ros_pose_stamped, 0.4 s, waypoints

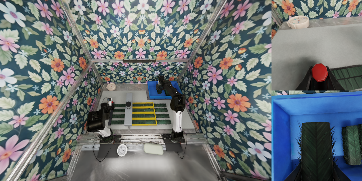R 548 -243 118, 48 -5 -88, -6 -100 2, 39. L 367 342 63, 89 -13 -45, -14 -99 0, 25. Camera -119 63 898, 63 0 -77, -1 -100 0
right_pose: {position: {x: 0.5480, y: -0.2433, z: 0.1185}, orientation: {x: 0.969, y: -0.028, z: 0.246, w: 0.017}}
right_gripper: {position: 0.0389}
left_pose: {position: {x: 0.3674, y: 0.3423, z: 0.0626}, orientation: {x: 0.848, y: -0.060, z: 0.525, w: 0.037}}
left_gripper: {position: 0.0251}

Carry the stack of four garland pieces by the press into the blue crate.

right_pose: {position: {x: 0.5733, y: -0.3073, z: 0.1267}, orientation: {x: 0.966, y: -0.010, z: 0.257, w: 0.008}}
right_gripper: {position: 0.0240}
left_pose: {position: {x: 0.3697, y: 0.3376, z: 0.0646}, orientation: {x: 0.847, y: -0.071, z: 0.525, w: 0.045}}
left_gripper: {position: 0.0116}
